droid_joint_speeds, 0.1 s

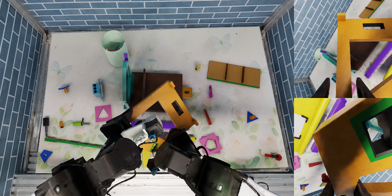R joints 66 79 80 -68 27 -65, 195 -63 248, 55 14 -82, 67 52 54, 28. L joints -58 73 88 -58 -28 19, 235 65 352, 73 -31 -60, -66 -52 -54, 43. Camera 154 18 868, 26 2 -97, -1 -100 -2

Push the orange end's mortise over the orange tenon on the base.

[0.00, 0.00, 0.00, 0.00, 0.00, 0.00, 1.00, -0.03, 0.01, 0.08, -0.05, -0.02, -0.03, 0.52]
